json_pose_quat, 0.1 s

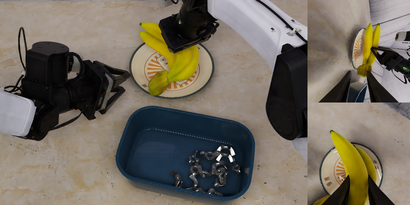R 511 -22 73, 34 20 -92, 49 -87 -1, 32. L 402 98 71, 59 -67 -45, 30 -33 90, 33. Camera -105 0 696, 59 4 -81, 2 -100 -3
{"right": {"position": [0.511, -0.022, 0.073], "rotation": [0.053, -0.948, -0.248, -0.192], "gripper": 0.032}, "left": {"position": [0.402, 0.098, 0.071], "rotation": [0.493, 0.796, 0.300, 0.184], "gripper": 0.033}}

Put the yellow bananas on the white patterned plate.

{"right": {"position": [0.518, -0.018, 0.073], "rotation": [0.060, -0.943, -0.247, -0.216], "gripper": 0.000}, "left": {"rotation": [0.494, 0.796, 0.299, 0.184], "gripper": 0.034}}
